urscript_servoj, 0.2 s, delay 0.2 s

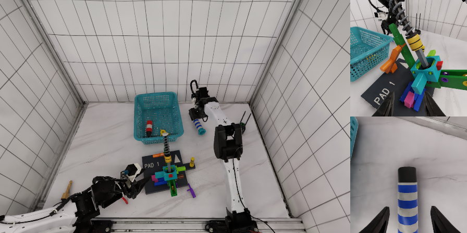R joints 10 143 128 -47 -3 -7, 584 -191 60, 44 14 -89, 31 -95 1, 57. L joints -57 46 8 23 -7 -2, 181 63 148, 62 -74 -27, -76 -65 0, 38. Camera -123 -60 886, 65 0 -76, 0 -100 0
servoj([0.1758, 2.5025, 2.2397, -0.8195, -0.0579, -0.1289]) # right
rq_move(100) # right
servoj([-0.9973, 0.7978, 0.1406, 0.3997, -0.1300, -0.0291]) # left
rq_move(151) # left

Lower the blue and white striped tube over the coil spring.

servoj([0.1791, 2.5487, 2.2505, -0.7738, -0.0691, -0.1231]) # right
rq_move(97) # right
rq_move(153) # left
